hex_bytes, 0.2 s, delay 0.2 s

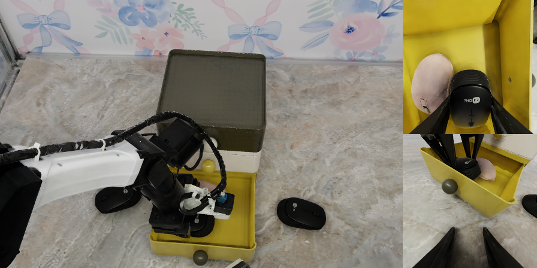R 70 761 234, -37 53 76, 84 -15 52, 49. L -30 736 358, 33 95 -1, -20 6 -98, 59. Camera 778, -1 79 61, 100 1 0

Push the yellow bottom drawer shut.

7F68078068017F07FA79A8057FC80180A7F38023DB
